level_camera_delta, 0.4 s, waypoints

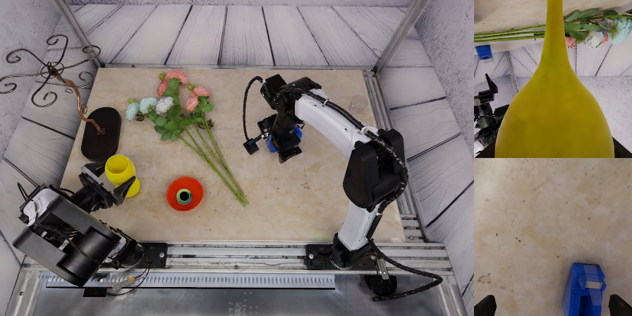R 115 726 410, -11 99 -4, -48 -2 88, 95. L -328 702 320, 57 21 80, -78 -17 60, 76. Camera 846, 0 89 46, 100 0 0

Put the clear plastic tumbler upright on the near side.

R619493549495526502501 L507516497497495479460
